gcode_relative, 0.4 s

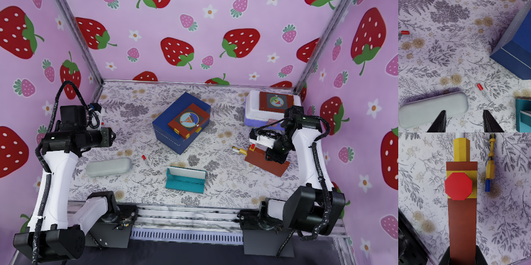R 203 -303 173, 11 17 -98, 88 -47 1, 20. L 227 305 233, 60 -10 -80, -1 -99 13, 37. Camera -194 -42 911, 56 1 -83, 4 -100 1

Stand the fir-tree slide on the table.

T1 G91 G1 X6.4 Y-42.1 Z-14.1 A-0.9 B0.8 C-1.7 S0.0
T2 G91 G1 X0.0 Y0.0 Z0.0 A0.0 B0.0 C0.0 S38.0
